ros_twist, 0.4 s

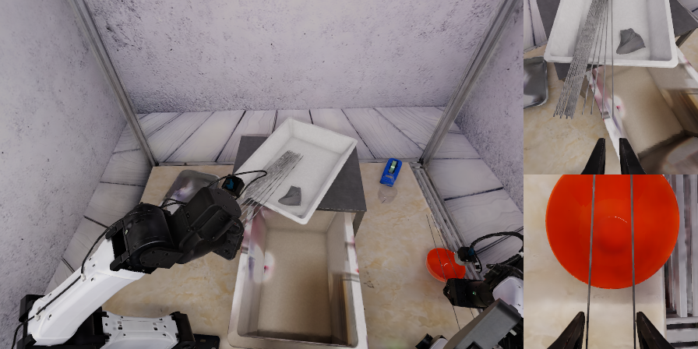R 188 -440 58, 36 2 -93, 0 -100 -2, 51. L 176 152 351, 64 -27 -72, -40 -92 -1, 12. Camera -150 43 883, 67 9 -74, 9 -100 -4

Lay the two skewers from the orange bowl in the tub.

right_twist: {linear: {x: 0.001, y: 0.000, z: -0.001}, angular: {x: 0.00, y: -0.01, z: 0.00}}
right_gripper: {position: 0.048}
left_twist: {linear: {x: 0.000, y: 0.000, z: 0.000}, angular: {x: 0.00, y: 0.00, z: 0.00}}
left_gripper: {position: 0.011}
